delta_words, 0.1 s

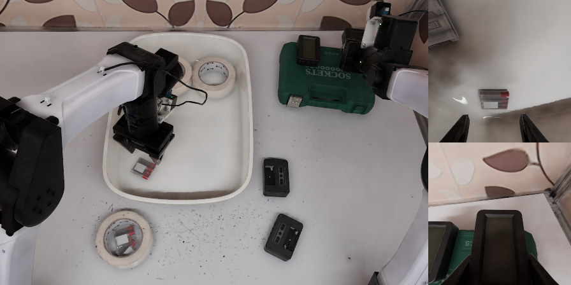R 364 622 585, 9 57 82, 99 1 -11, 55. L -123 675 329, -7 99 -15, 91 0 -42, 59. Camera 729, 3 88 47, 100 -4 0

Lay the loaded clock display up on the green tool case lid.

R right 1 down 1 away 3 tipaway 0 close 24 L right 1 down 1 close 1
